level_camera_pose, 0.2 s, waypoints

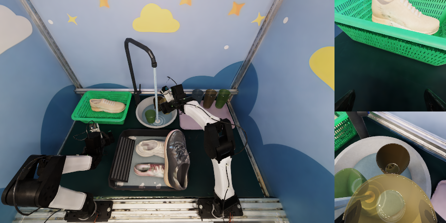R 6 654 590, -44 71 56, 79 1 61, 81. L -383 737 417, -27 47 84, 95 -2 32, 96. Camera 794, 1 77 64, 100 -2 0
R502664398456571556579501561081 L404684354473547584595498532096

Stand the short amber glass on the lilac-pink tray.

R502658397455569557579500561076
